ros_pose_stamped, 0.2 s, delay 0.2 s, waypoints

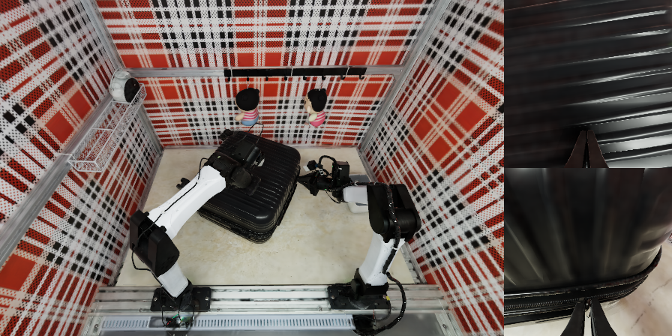R 447 -159 104, 49 78 -38, 85 -53 0, 8. L 330 66 232, 38 -24 -89, -57 -82 -3, 0. Camera -121 55 878, 64 0 -77, -1 -100 -1
right_pose: {position: {x: 0.4469, y: -0.1588, z: 0.1038}, orientation: {x: -0.727, y: -0.401, z: -0.487, w: 0.270}}
right_gripper: {position: 0.0080}
left_pose: {position: {x: 0.3302, y: 0.0656, z: 0.2321}, orientation: {x: 0.927, y: -0.295, z: 0.225, w: 0.056}}
left_gripper: {position: 0.0000}

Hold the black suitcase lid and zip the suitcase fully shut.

right_pose: {position: {x: 0.4701, y: -0.1736, z: 0.1002}, orientation: {x: -0.699, y: -0.469, z: -0.436, w: 0.317}}
right_gripper: {position: 0.0000}
left_pose: {position: {x: 0.3160, y: 0.0736, z: 0.2071}, orientation: {x: 0.936, y: -0.304, z: 0.167, w: 0.050}}
left_gripper: {position: 0.0006}
